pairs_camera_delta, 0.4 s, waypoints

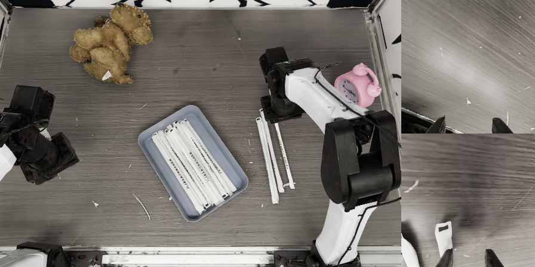R 225 -48 882, 23 28 93, 96 -22 -18, 27. L -312 76 735, 0 34 94, 84 -51 19, 40. Camera 843, 0 -32 -95

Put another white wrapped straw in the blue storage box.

R: position x=-12 y=+0 z=-44 rotation rx=-2.6 ry=-12.7 rz=+4.4 grip=-1 | L: position x=+0 y=+0 z=+0 rotation rx=+0.4 ry=-0.2 rz=+0.7 grip=+1
